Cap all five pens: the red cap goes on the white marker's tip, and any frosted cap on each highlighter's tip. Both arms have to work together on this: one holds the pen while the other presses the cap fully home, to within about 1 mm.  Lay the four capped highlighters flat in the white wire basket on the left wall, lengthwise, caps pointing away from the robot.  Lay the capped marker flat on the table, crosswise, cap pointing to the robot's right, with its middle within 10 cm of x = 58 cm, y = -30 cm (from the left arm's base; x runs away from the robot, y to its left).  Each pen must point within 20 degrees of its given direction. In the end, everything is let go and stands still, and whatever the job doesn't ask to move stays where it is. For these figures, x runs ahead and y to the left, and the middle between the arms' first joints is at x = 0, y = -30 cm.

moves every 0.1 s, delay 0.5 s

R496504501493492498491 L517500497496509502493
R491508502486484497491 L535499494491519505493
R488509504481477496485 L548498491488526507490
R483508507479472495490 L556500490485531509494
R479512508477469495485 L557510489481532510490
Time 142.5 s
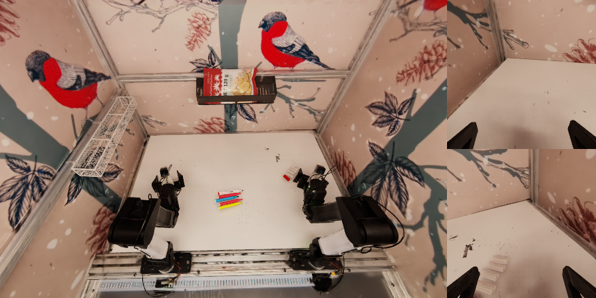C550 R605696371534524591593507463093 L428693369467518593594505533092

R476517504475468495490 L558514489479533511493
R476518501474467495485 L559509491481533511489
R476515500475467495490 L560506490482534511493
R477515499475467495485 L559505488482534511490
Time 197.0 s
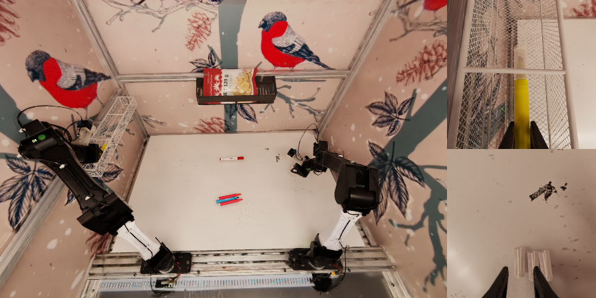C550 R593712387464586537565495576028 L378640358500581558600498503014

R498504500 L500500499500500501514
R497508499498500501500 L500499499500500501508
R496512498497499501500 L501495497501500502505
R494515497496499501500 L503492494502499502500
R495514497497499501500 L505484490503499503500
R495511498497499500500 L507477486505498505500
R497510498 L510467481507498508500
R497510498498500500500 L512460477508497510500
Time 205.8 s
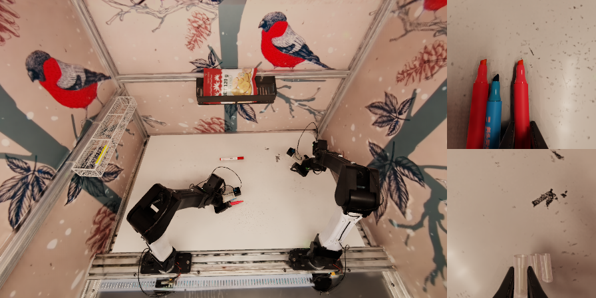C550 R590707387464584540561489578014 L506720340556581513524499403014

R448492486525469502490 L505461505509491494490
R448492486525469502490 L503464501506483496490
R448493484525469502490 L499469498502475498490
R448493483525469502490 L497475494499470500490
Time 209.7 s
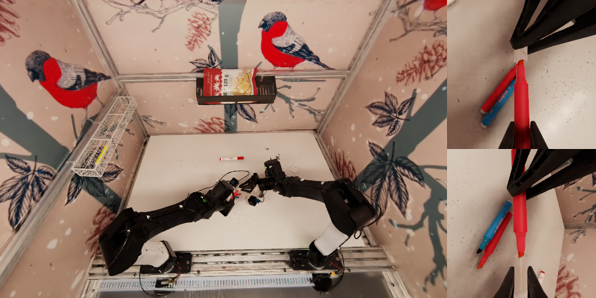C550 R517700352414550511458419540014 L504700337537582544576501435014

R486491477497491504490 L522475517510501488490
R483488467495486506490 L531462524514501483490
R479485458494482508490 L539450530518501478490
R477484451492479509490 L544441534521501474490
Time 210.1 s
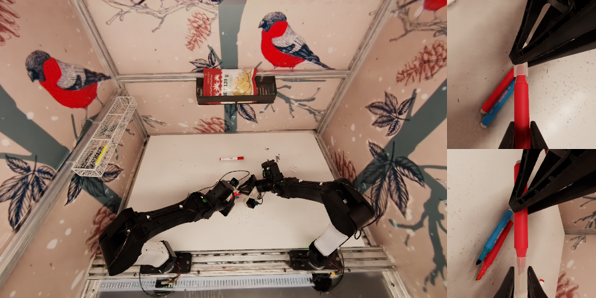C550 R514700349414550508456419538014 L504700337537582544576500435014

R477483446490477510490 L548432537523501471490
R477483446490477510490 L548432537523501471490
R477483446490477510490 L548433537523501471490
R477483446490477510490 L548433537523501472490
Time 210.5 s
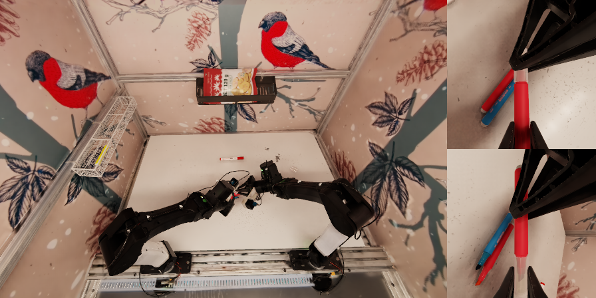C550 R513700349414550508456419538014 L504700337537582544576500435014

R477483446490477510490 L547433537523501472490
R477483446490477510490 L548433537523501471490
R477483446490477510490 L548433537523501471490
R477483446490477510490 L548433537523501471490
R477483446490477510490 L547433537523501472490
R484487464494485507490 L534455526516501480490
R490492481498492504490 L521477516509501489490
R496495491499497501490 L511488508505501494490
R502498501501501499490 L502499501501501500490
R502498501501501499515 L502499501
R502498501501501499515 L502499500
R507496503501501499512 L501499499
R511495504 L497501496
R525492512500504499500 L487490487501499501490
R537488519501507499500 L476481479502497502490
R549489524499512498500 L456470483503493504490
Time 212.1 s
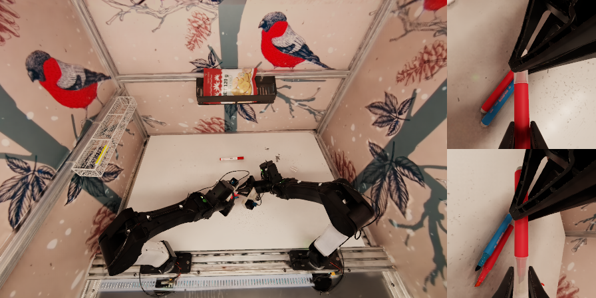C550 R513700349414550508456419538028 L504700337538581544576500435014

R554495525497515496500 L438464493504488507490
R555498522490518497500 L427467502503485510490
R554496519486521498500 L423470507501485513490
R555496518482523499500 L423469508501487513490
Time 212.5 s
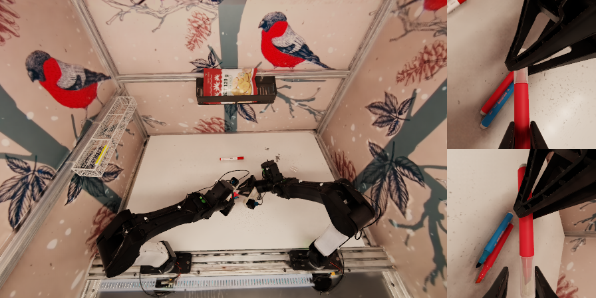C550 R516697351413548509458417538028 L504695334541579545575499433014

R555495518479525500500 L425468507500489513490
R556494520478526501500 L428469504499491512490
R556491523479527501500 L433469502498494511490
R557491523479528500500 L436469501498495510490
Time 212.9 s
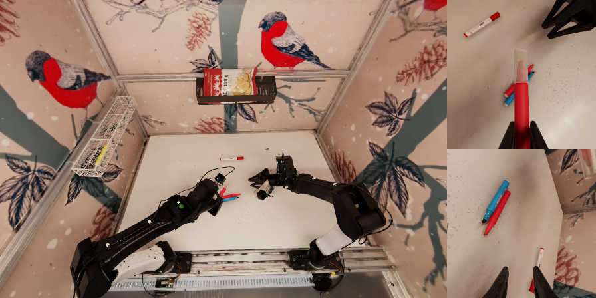C550 R534697361417551523465421551028 L487678335537574557583501444014

R557494522478528500500 L440468500498497508490
R558499521476528499500 L443467501498498507490
R559503520474529500500 L447468503497499506490
R559506518473529500500 L449468505498500505490
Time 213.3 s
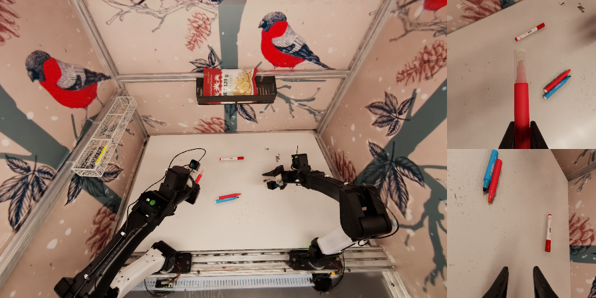C550 R551697368424556534482433572028 L463662341521571568592510461014

R560506517473529500500 L451470508497500503490
R555510515473529500500 L449472508498500502490
R551514513473529500500 L449472508499499501490
R538526507473530500500 L446478507499499501490
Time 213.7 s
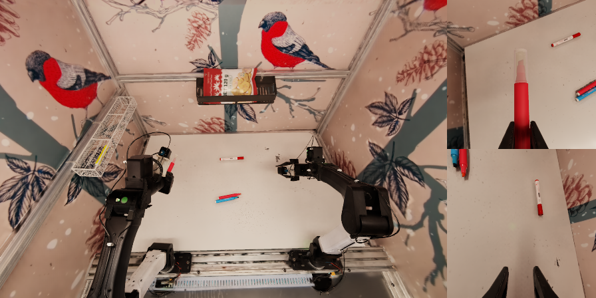C550 R569693377434562543505447585028 L439644343505566575596519477014

R530536505473530500500 L445481507500498501490
R519542502475528499500 L446490507495497503490
R514544503478527498500 L448497507491497504490
R509532504485521497500 L448503505488496505490
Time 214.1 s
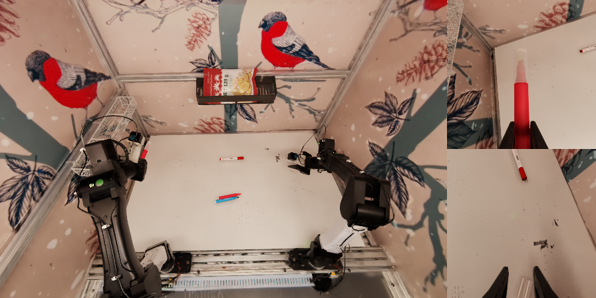C550 R585694385446570545530466589028 L417631347493565576596523488014

R507523504490516497500 L445509502486493505490
R508514501494511497500 L446515498485492505490
R508511499495507498500 L449518497485492504490
R506508497496504498500 L463519495487494502490
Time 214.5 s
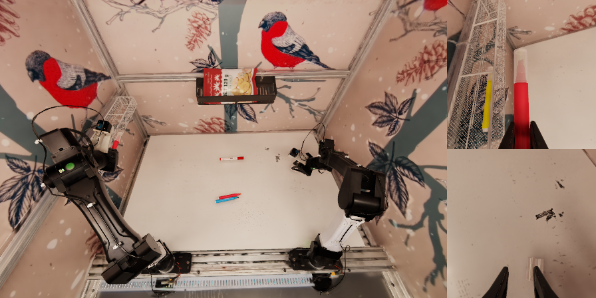C550 R591707386456581539554489584028 L397622349483563575595530497014

R505507497496503498500 L473518495489495501490
R505507496497502497500 L487516494492497499490
R506507497497502497500 L493514495494498498490
R504506497498501498500 L496513496495499498490
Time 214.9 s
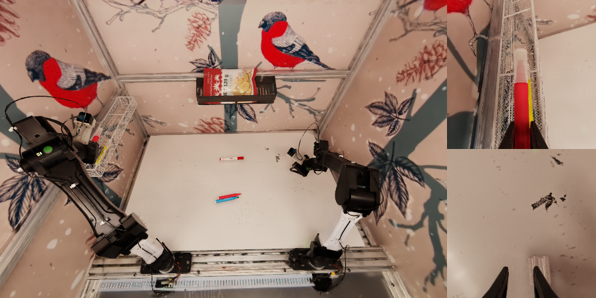C550 R591710388461583539563493578028 L379621352472567568593537501014

R503505497 L497513497495499497490
R502502497 L497513497495499497490
R501501498 L497513497495499497490
R500501498 L497512498496499497490
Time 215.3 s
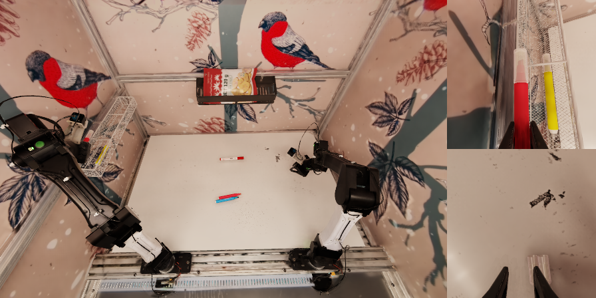C550 R592711388462584539564493576028 L373622351468570564592540502014

L497509499497500498490
L498506500
L500503500
hold
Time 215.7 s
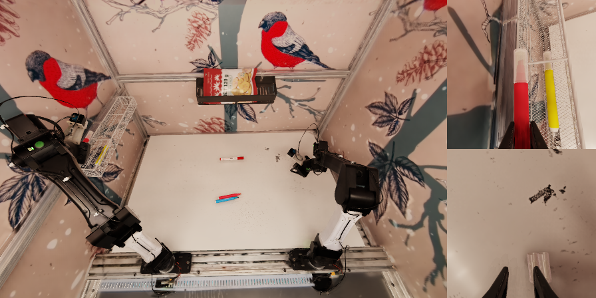C550 R592712387463585538564493576028 L373623350468571563592540502014

hold
hold
hold
R503498502500498500500 L500507500498500498490
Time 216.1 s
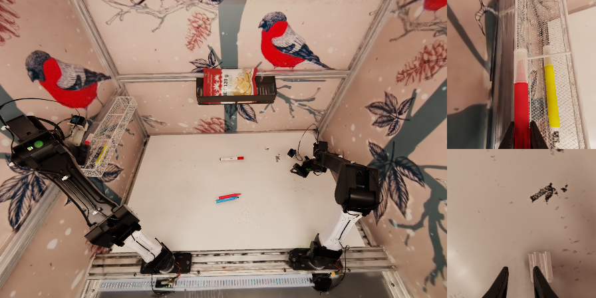C550 R592713387463585538564494576028 L372625350469573561592538501014

R505496504500497500500 L500513500496500496490
R507496507500495499500 L500520500494500494490
R510494511501495499500 L500524500493500492490
R511494512501494500500 L501526500493500492490
R510496510501494500500 L502526499493500492490
R506497507501495501500 L502522507495500495490
R501496504501496501500 L502518516497500497490
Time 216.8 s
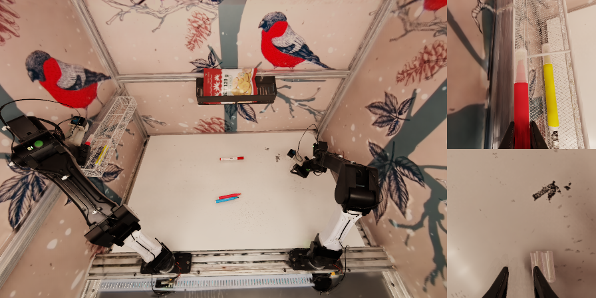C550 R593713386463586536563495577028 L372627350470575559593536500014

R499494503502497502500 L501515523499499499490
R499493505502498502500 L500512529502499501490
R499493506502498502500 L498509525502499501490
R499493506502498502500 L496506519503498502490
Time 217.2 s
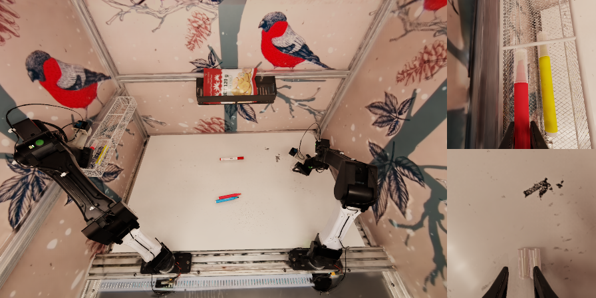C550 R596714389463587534560494580028 L372634350476581554595530499014

R499494505 L495502513503498502490
R499497502 L497501509502498501490
L503501505502498494490
L507500504503498488490
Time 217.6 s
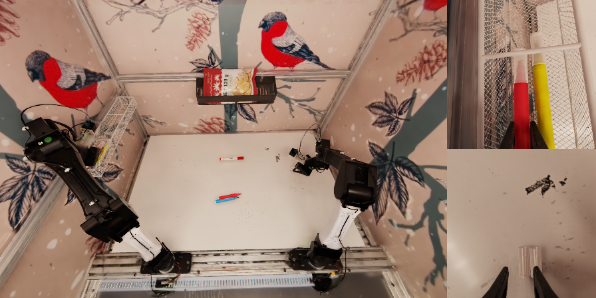C550 R596714389463587533559495581028 L373639356478582552596528497014

L512501504504499483490
L517501503504500479490
L520501500505499477490
L522500500505499475490
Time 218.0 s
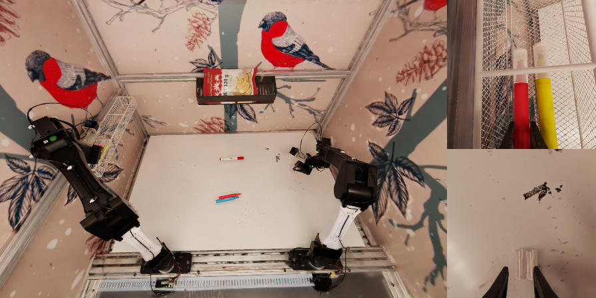C550 R596712390461586534558494581028 L372640358477581553596529498014

L519500500504500480490
L515501501502500485490
L512502501501500490490
L509502501501500493490
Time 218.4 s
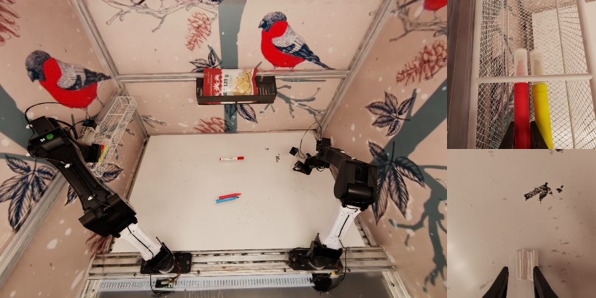C550 R596712390461586534558495581028 L374640359488582555599515500014

L507500501501500495490
L507499501501501495490
L506500501501501496490
L504499501
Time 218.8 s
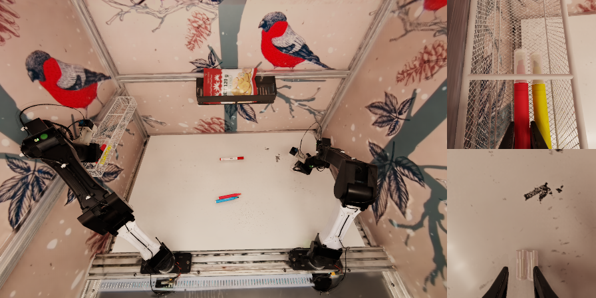C550 R596712390461586534558495581028 L377640359497582557600503501014

L502499501
hold
hold
hold
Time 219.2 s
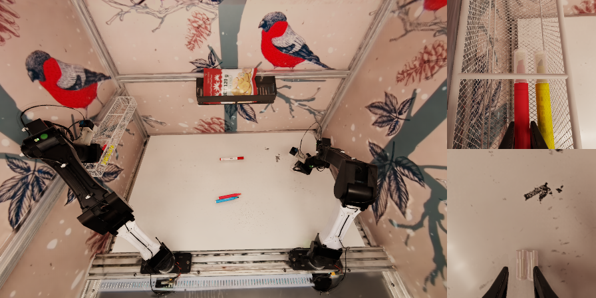C550 R596712390461586534558495581028 L379640359501582558600499501014

R503500499 L500499500500500501514
R505501499500501499500 L500499499500500501508
R504502498 L501495497501499502505
R502504498 L505492495
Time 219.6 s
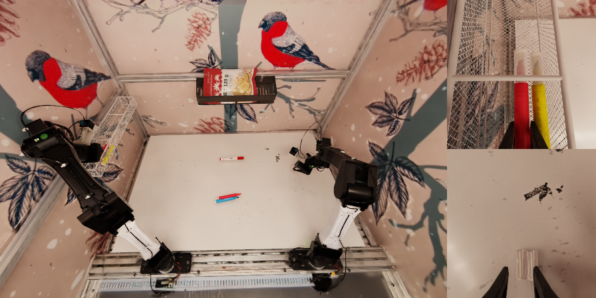C550 R596712390461586534558495581028 L379640360502581558600498500014

R499506498498500500500 L506484491503499503500
R498509497 L508476487505499505500
R496512497497499500500 L510467483507498508500
R495513496497499500500 L512461479508498510500
R495513496496499500500 L507461479510499515500
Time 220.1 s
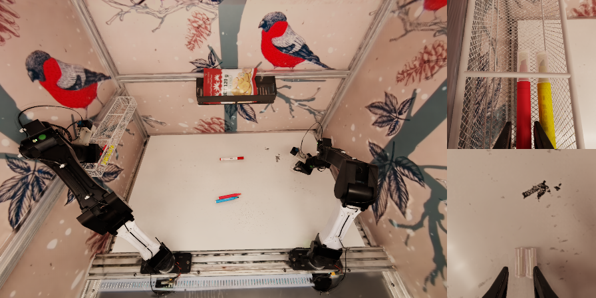C550 R597712390461586534558494581028 L378640359500581558600498502021

R496513496497499500500 L502464481511501519500
R497512496497499500500 L506469485512505521500
R497511496497499500500 L510468490513508522500
R496512496497499500500 L534476495512513515506
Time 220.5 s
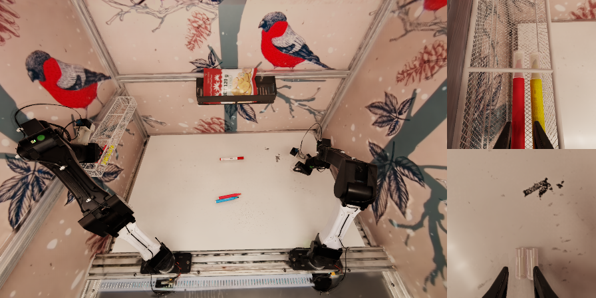C550 R597714389461586532558496581028 L380634356496578562600503502021

R496513496496499500500 L555482497510516508506
R496515495496499500500 L570497499507520502507
R496516494496499500500 L577507501506522500500
R496516492495499500500 L573521500503522500500
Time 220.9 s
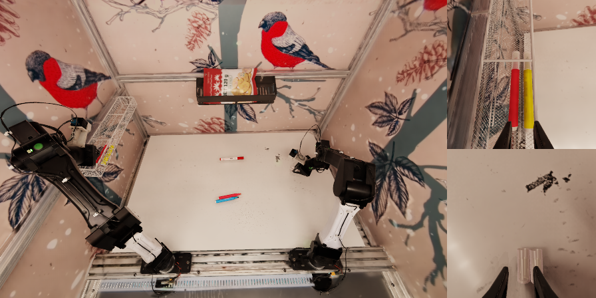C550 R597717389460586531558498581028 L385626349488572569599515502021

R496516492495499500500 L568528501502521502500
R496516493495499500500 L562534503502519504500
R496516492495499500500 L558538505502517505500
R496516492495499500500 L552541506502515505500
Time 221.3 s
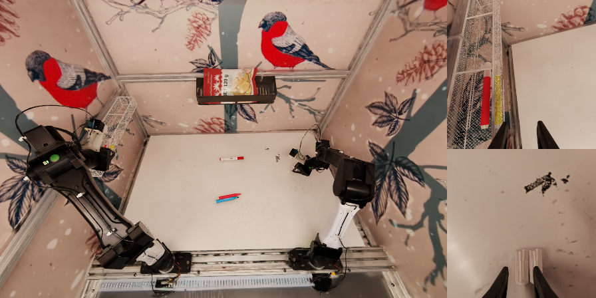C550 R597717390460586531558498581028 L406625347500567574597517485030

R497516491495499500500 L548541508502514506500
R497516491495499500500 L547542510503514506500
R497516491495499500500 L548542511503514505500
R497515491495499500500 L548542512504514505500
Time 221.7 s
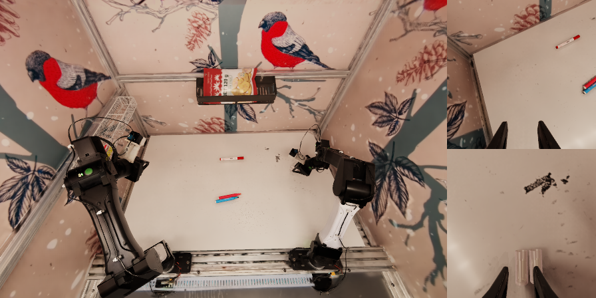C550 R596717390459586531558498581028 L432639345522569568590513458030

R497515491495499500500 L549541513505514504500
R497516491495499500500 L551542513505514503500
R497515491495500500500 L553542515505514502500
R497516491495500500500 L555543516505514502500
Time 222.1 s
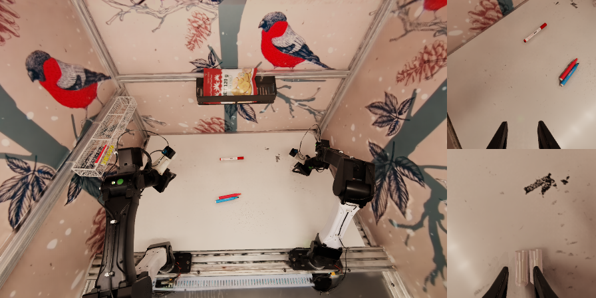C550 R596717390459586531558498581028 L453656343537574557577510437030

R497516491495499500500 L556543517505515501500
R497515491495500500500 L556544516506515500500
R497516491495500500500 L556545516506516499500
R497516491495500500500 L547546516506516498500
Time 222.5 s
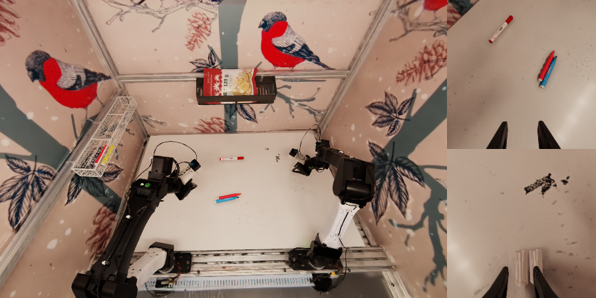C550 R596717390459586531558498581028 L471673342547577543560508421030

R497515491495500500500 L539545516506515497500
R497515491495500500500 L527540514507514496500
R497516491495500500500 L521536511508515496500
R497516491495500500500 L515524509508512496500
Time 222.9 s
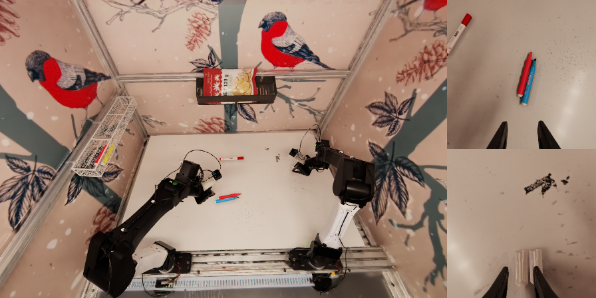C550 R596717390459586531558498581028 L489691342553580528543504410030

R497516491495500500500 L512515508508510497500
R497515491495500500500 L508505507507507497500
R497516491495500500500 L506501506506504498500
R497516491495500500500 L503500504505503498500
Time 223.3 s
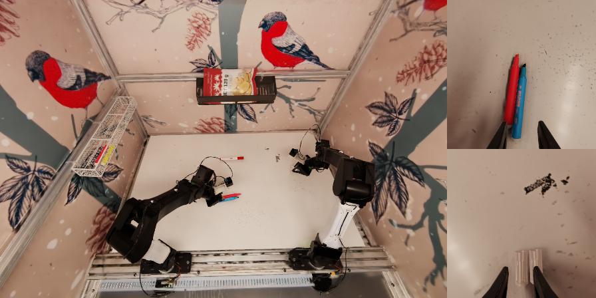C550 R596717390459586531558498581028 L497708344556580519531501405030

R497515491495500500500 L502500503504502499500
R497515491495500500500 L501501503504502499500
R497516491495500500500 L501501502503502500500
R497516491495500500500 L501502501
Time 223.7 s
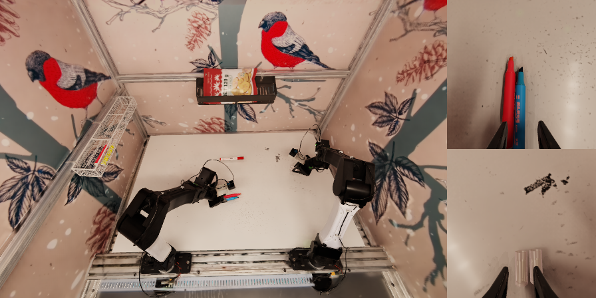C550 R596717390459586531558498581028 L500712345559579517524503403030

R497515491495500500500 L500502500
R497515491495500500500 L499502500
R497516491495500500500
R497515491495499500500
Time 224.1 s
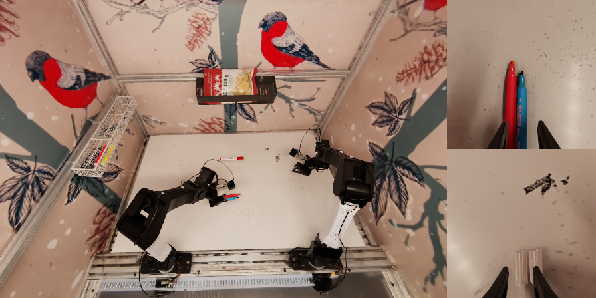C550 R596717390459586531558498581028 L501711346560578518523505403030

R497516491495500500500
R499506496499499499500 L499505499499499501495
R500497500502498498500 L499510497497499502495
R499494499502499498500 L498513496496499502500
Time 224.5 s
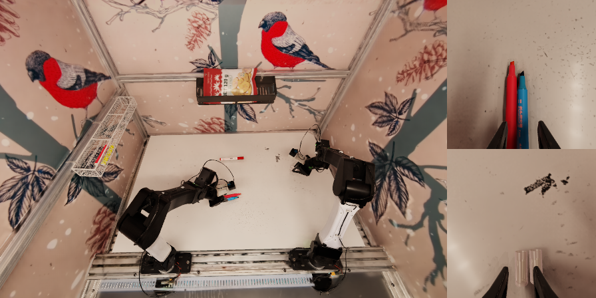C550 R596717390459586531558498581028 L501712346561577518522506403030

R498492498 L498513497496499503500
R497492497 L498511497496499502500
R496492496 L498510498497499502500
R496492496 L498509498497499502500
R496492496 L498508498497499502500
